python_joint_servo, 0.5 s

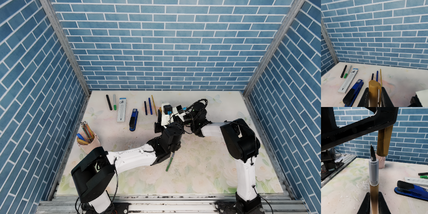R joints 25 124 70 56 -77 1, 361 39 180, -20 98 1, 98 20 4, 10. L joints -56 94 60 29 -70 -2, 357 55 278, 97 24 -4, 24 -97 -6, 16. Camera -120 73 888, 64 -2 -77, -1 -100 1
right.servo_j([0.434, 2.156, 1.228, 0.979, -1.352, 0.010])
right.gripper.move(0.010)
left.servo_j([-0.970, 1.647, 1.041, 0.502, -1.229, -0.042])
left.gripper.move(0.016)

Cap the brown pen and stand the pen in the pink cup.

right.servo_j([0.447, 2.197, 1.234, 0.969, -1.341, 0.012])
right.gripper.move(0.000)
left.servo_j([-0.989, 1.651, 1.023, 0.657, -1.252, 0.018])
left.gripper.move(0.000)
